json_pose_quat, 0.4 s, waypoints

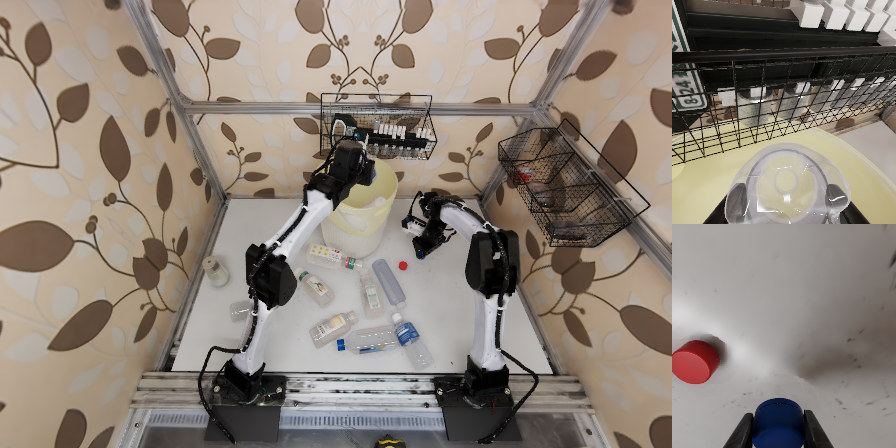R 420 -238 49, -3 6 -100, 60 -79 -7, 29. L 558 -16 336, 84 -39 -37, -39 -92 9, 49. Camera -126 65 883, 63 0 -77, 1 -100 0
{"right": {"position": [0.420, -0.238, 0.049], "rotation": [0.032, -0.947, -0.320, 0.007], "gripper": 0.029}, "left": {"position": [0.558, -0.016, 0.336], "rotation": [0.149, 0.815, -0.141, 0.542], "gripper": 0.049}}

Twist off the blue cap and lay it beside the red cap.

{"right": {"position": [0.423, -0.245, 0.028], "rotation": [0.002, -0.947, -0.322, 0.010], "gripper": 0.048}, "left": {"position": [0.562, 0.003, 0.209], "rotation": [0.006, 0.857, -0.345, 0.383], "gripper": 0.030}}
